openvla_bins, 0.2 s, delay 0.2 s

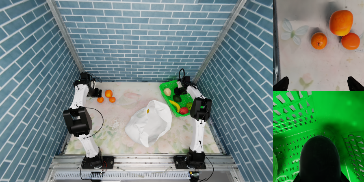R 406 14 1114, -6 20 98, 100 -4 7, 43. L -334 36 902, -3 32 95, 100 2 2, 93. Camera 889, 2 -64 -77

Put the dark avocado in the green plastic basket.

128 128 128 128 128 128 0 128 128 128 128 128 128 255
